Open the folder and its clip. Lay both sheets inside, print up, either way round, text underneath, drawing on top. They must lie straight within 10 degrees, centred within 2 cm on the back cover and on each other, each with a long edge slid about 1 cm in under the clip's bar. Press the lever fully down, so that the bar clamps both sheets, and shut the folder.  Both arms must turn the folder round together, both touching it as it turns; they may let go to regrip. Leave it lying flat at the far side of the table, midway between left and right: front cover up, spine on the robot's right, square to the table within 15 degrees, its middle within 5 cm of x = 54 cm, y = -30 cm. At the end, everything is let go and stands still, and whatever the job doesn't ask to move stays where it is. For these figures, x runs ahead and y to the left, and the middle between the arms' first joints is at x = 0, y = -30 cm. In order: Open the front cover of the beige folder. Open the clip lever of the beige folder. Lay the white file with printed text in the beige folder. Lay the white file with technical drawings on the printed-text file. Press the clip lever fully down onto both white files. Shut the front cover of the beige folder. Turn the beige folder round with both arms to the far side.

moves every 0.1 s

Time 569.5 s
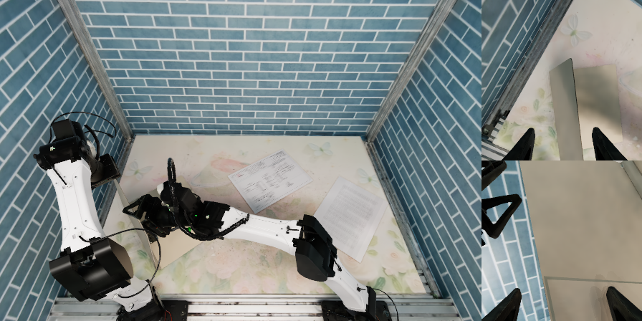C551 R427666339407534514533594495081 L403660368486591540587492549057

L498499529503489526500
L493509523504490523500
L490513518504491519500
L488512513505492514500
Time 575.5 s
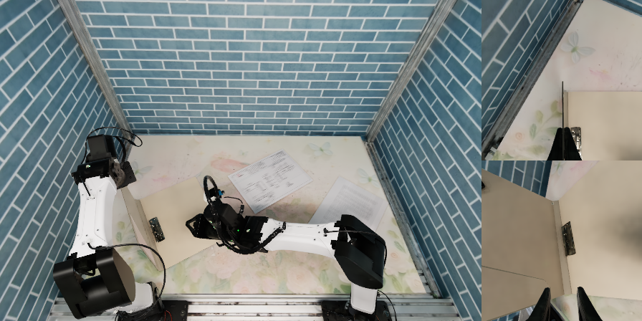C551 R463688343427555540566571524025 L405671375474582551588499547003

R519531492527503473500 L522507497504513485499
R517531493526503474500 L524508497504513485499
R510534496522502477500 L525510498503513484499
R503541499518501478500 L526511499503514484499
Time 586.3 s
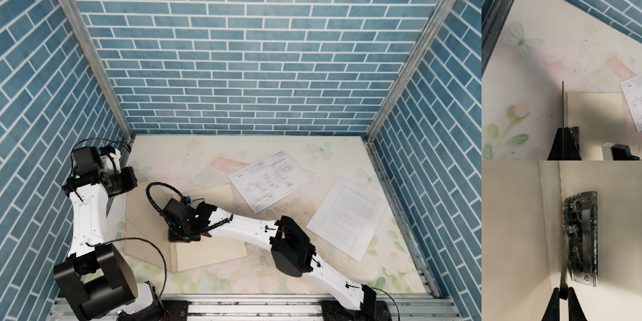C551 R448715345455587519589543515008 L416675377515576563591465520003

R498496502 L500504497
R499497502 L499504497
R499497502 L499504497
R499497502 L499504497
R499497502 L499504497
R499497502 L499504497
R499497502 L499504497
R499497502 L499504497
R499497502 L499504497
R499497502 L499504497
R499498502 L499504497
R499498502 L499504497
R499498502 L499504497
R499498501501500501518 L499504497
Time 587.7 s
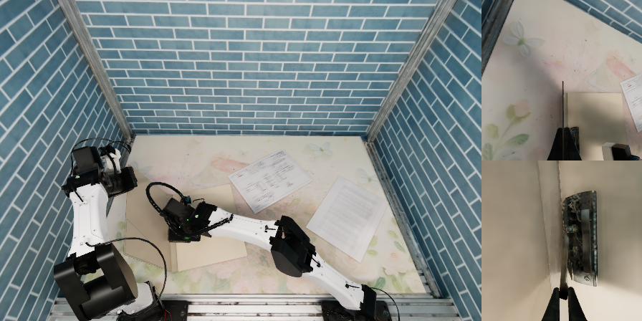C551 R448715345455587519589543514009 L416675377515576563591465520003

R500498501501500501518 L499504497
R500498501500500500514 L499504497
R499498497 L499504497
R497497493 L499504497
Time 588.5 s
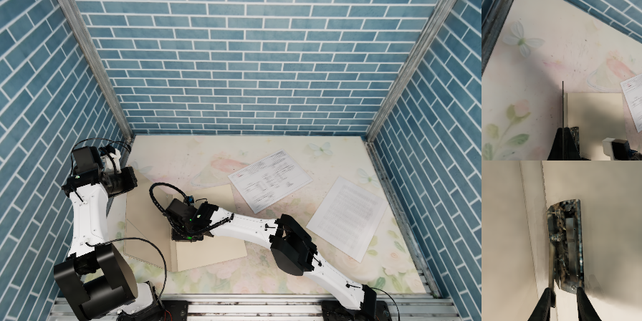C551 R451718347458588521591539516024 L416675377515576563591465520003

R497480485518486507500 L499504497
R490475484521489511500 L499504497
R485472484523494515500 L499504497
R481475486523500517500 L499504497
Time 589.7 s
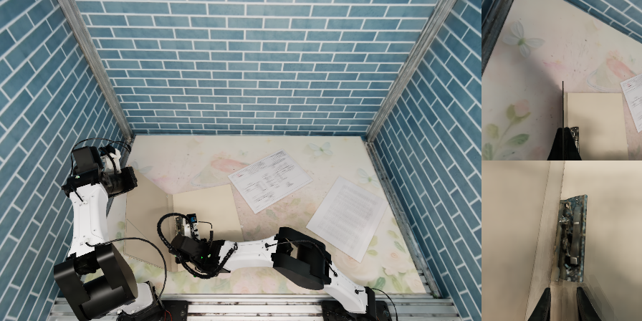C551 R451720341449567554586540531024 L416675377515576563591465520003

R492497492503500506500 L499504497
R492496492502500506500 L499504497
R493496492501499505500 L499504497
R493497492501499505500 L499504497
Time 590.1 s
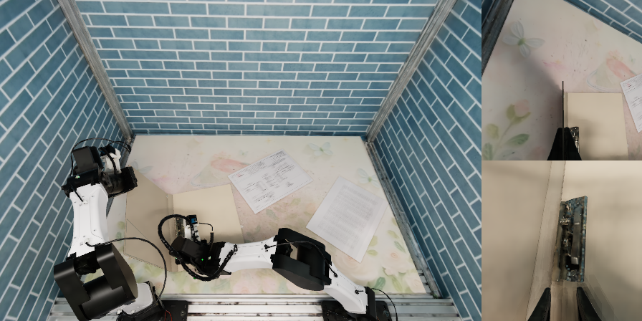C551 R451720341448565556586541531024 L416675377515576563591465520003

R493497492501499504500 L499504497
R493497492500499504500 L499504497
R494497493500499503500 L499504497
R496498496 L499504497
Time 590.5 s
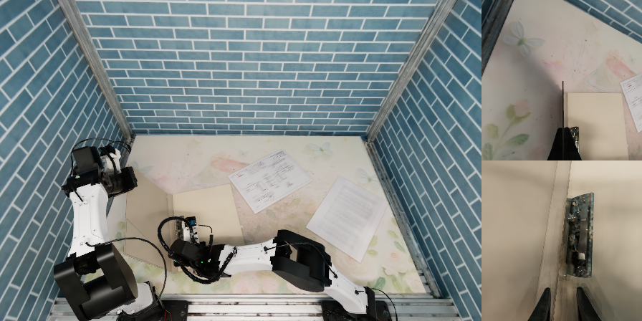C551 R450719339446564556584543532024 L416675377515576563591465520003

R498499499 L499504497
L499504497
L499504497
L499504497
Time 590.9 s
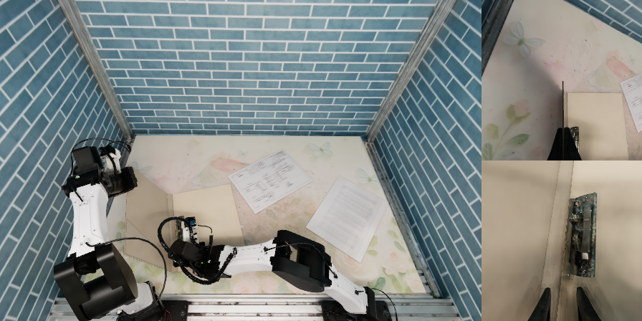C551 R449719339446563556584544532024 L416675377515576563591465520003

L499504497
R501498501502499499500 L499503497
R502496502505498498500 L499501497
R502496503506498498500 L499500497
R502494504506498498500 L499499497
R500493504506498499500 L499499497
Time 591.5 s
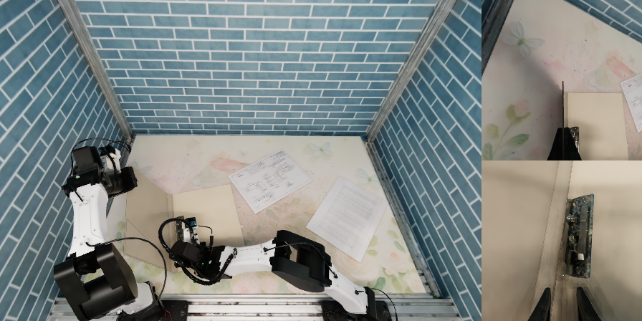C551 R450720340446562557584541534024 L416675377515576563591465520003

R499493504505498499500 L499498497
R499494505504498500500 L499498497
R499495505504499500500 L499498497
R499497506503499500500 L499499497
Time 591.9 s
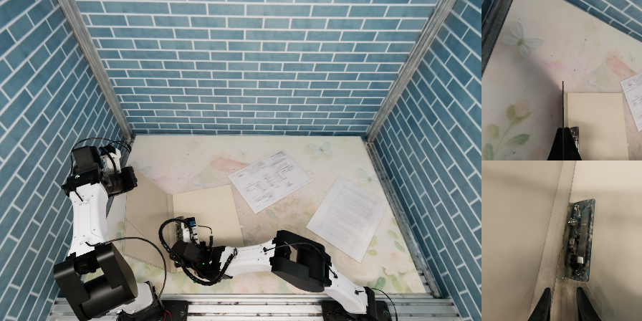C551 R450719340446561558584540536024 L416675377516576563592465519003

R499498507 L499499497
R499500507 L499499497
R499502507 L499499497
R499503507 L499499498
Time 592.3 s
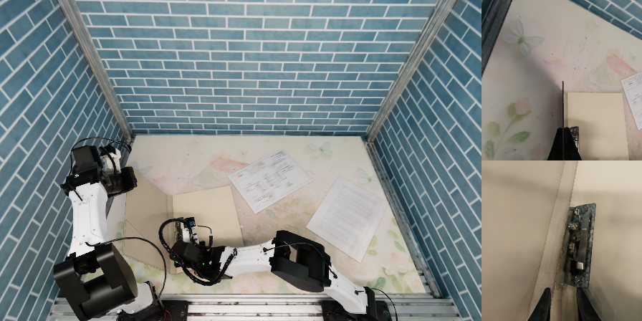C551 R450719340445560558584540537024 L416675376516577561592466520003

R499503507
R499504507
R499505508
R499506509
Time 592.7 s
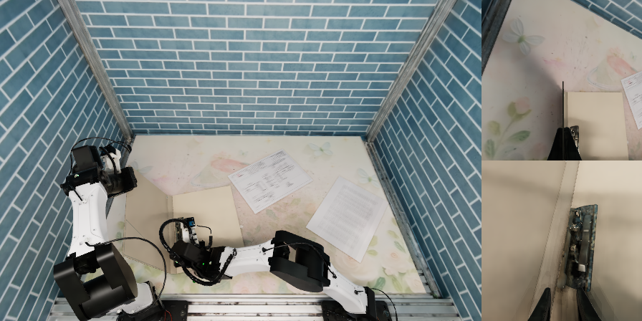C551 R449719341444559559583541538024 L416675376516578561592466520003

R499507509
R500506508
R500506507
R501506506
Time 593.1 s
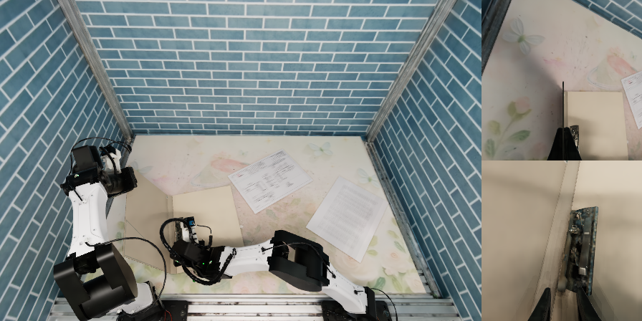C551 R449719341444558559583541538024 L416675376516578561592466520003

R501506506
R501506506 L498499501
R501505505 L498499501
R502505502 L499499501
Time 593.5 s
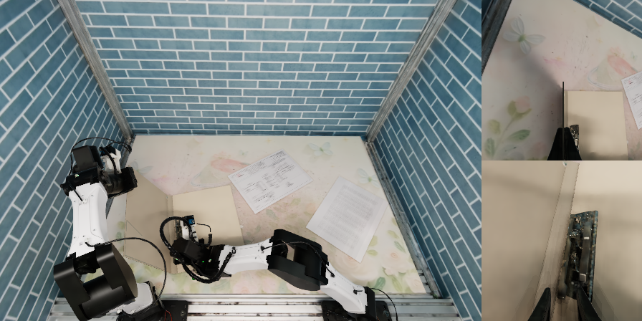C551 R448720343444558560583541538024 L416675376515578561592466521003

R502505500 L499499501
R502505498 L499499501
R502505498 L499499501
R502505498 L499499502
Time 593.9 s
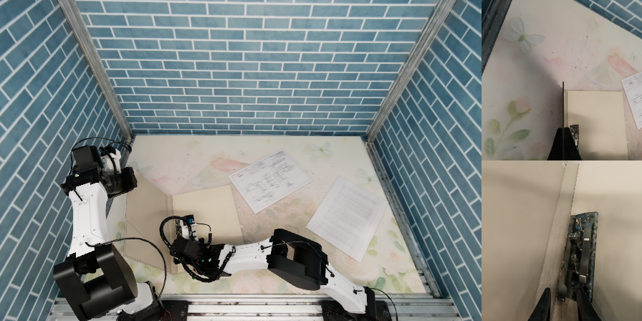C551 R448720343444558559583540538024 L416675376515578561592466521003

R502505498 L499499501
R502505498 L499499501
R502504498 L499499501
R502504498 L499499501
R502504498 L499499501
R502504498
R502504498
R502504498
R502504499
R502504498
R502504499499500499476
R502504499499500499476
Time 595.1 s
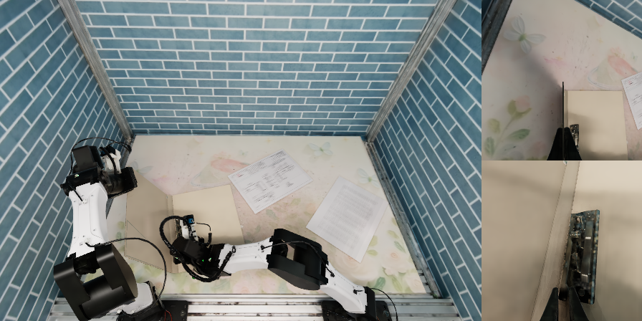C551 R448720343444559559583541538009 L416675376515578561591465522003

R502503499500500499491
R502503500500500499493
R502503499500500499493
R502503499500500499493
R502503500
R502503500499500498493
R503501500494500497493
R503498500489500496493
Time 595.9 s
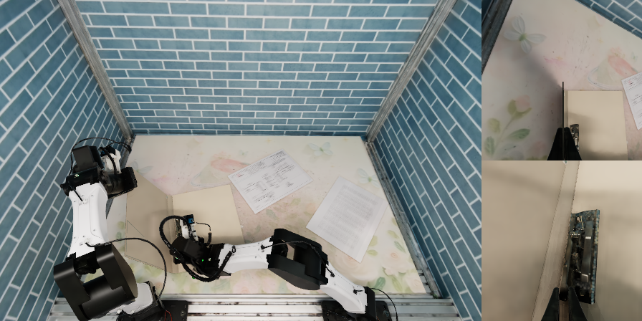C551 R448720343445560558583540538008 L416675375515578561591465522003

R502494501482501495493
R503491501478501494493
R503490501475501494493
R502488502474501495493
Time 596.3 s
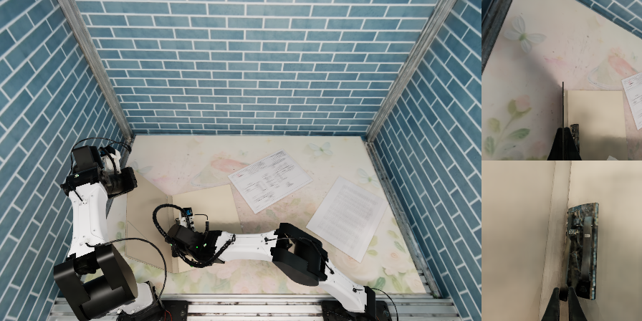C551 R448718344449574544586542530008 L416675375515578560591465522003

R502489503474501495493
R502489504474501495493
R502490505474502495493
R501490505474502495493
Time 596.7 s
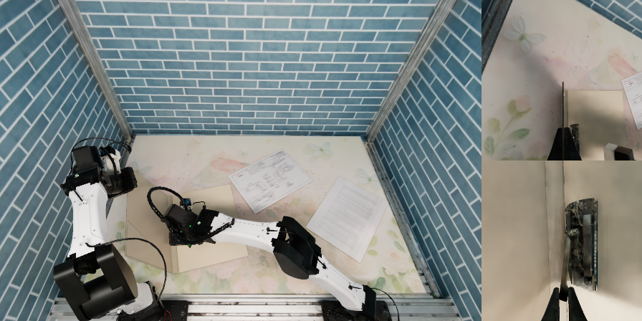C551 R448714345454586523589542519008 L416675375515578560591465522003

R501491506474502495493
R503492506476502497493
R503496504483502499493
R504499503491503500493
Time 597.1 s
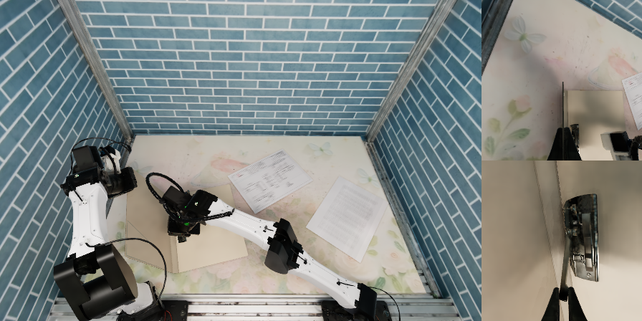C551 R448712346457590504590543510008 L416675375515578561591466522003

R504500502495502500493
R502499504498502500493
R502499504498502500493
R502499504
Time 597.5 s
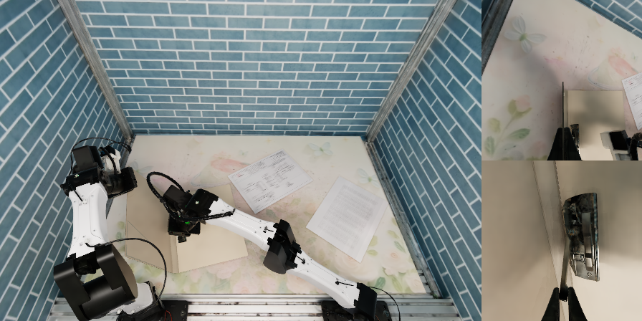C551 R448712346456590503590543509008 L416675375515578561591466522003

R502499504
R502499504
R502499503
R502499503
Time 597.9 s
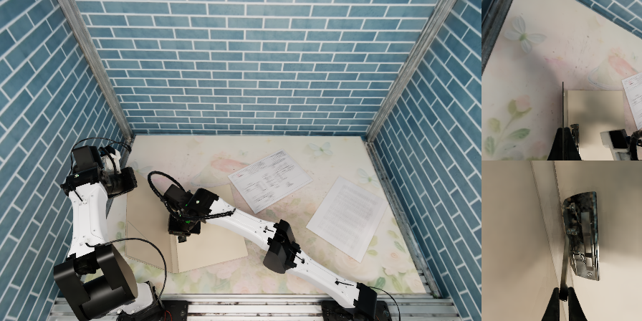C551 R448712346456590502589544507008 L416675375515578561591466522003

R502499503
R501499503
R501499502
R501499502
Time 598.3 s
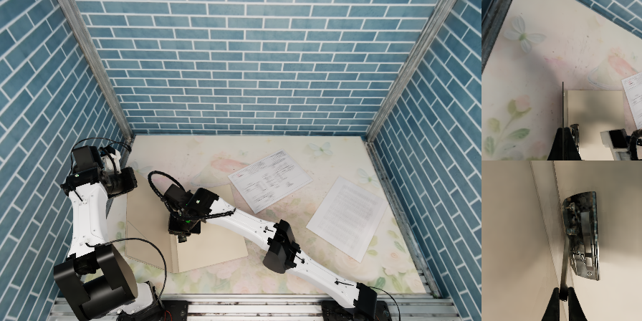C551 R448712346456590501590544507008 L416675375515578560591465522003

R501499502
R501499502
R500499502
R500499502
R500499502
R500499502
R500499502
R500499502
R500499502
R500499502
R500499502
R500499502
R500499502501500500517
R500499502501500500518
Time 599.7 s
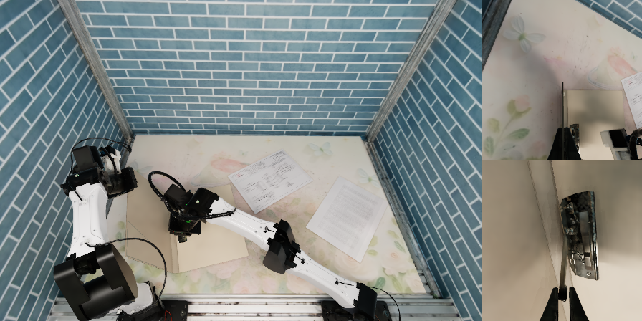C551 R449713346458591501590542506017 L416675375515578560591465522003

R500499502501500500514
R495495501501500503500
R495494501503499504500
R495494500503499504500
R496494498509497505500
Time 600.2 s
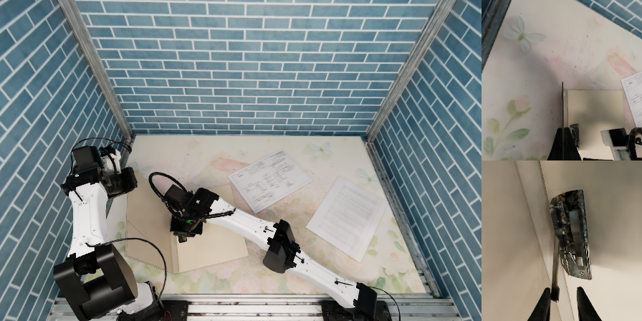C551 R450715346460592501592540506024 L416675375516578560591465522003

R497494495514495506500
R495481492521492510500
R477462494527488518500
R471462490528486520500
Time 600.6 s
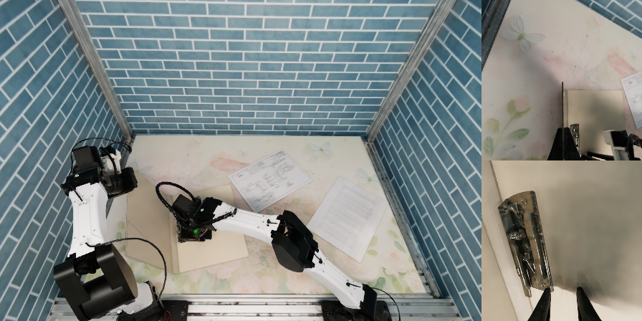C551 R458721346466593513594532514024 L416675375516578560591465521003

R470461484529485520500
R470464483528490521500
R471466482526494522500
R471470482524500523500
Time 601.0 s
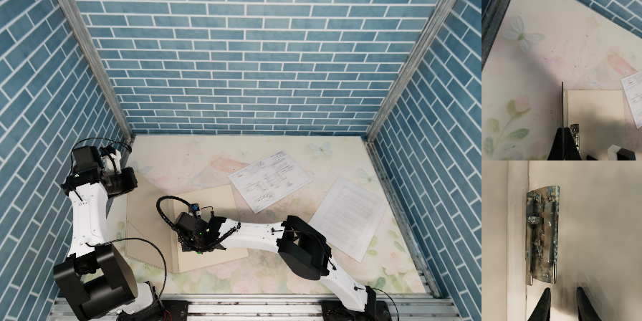C551 R458720344459585534590532529024 L416675375516578560591465521003

R472473482522503523500
R472474483516502521500
R474477484511501519500
R477481485507500517500
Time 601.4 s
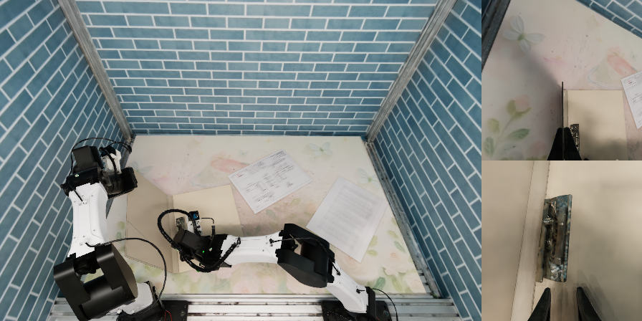C551 R456720342454573550589534531024 L416675375516578560591465521003

R480484485506501516500
R482487485505500514500
R483490485504499513500
R483493485503498512500
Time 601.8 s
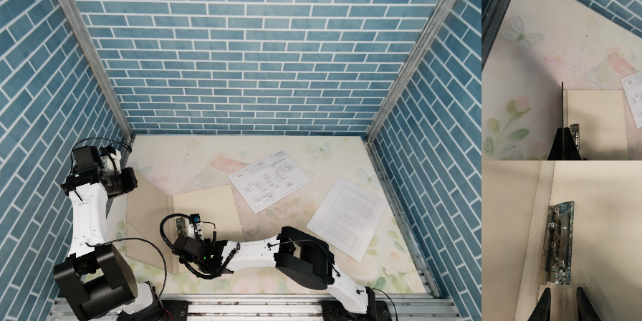C551 R455720342452567557588537531024 L416675375516578560591465521003

R483493485501498510500
R484493484500497509500
R485494484499496508500
R485494484499496508500
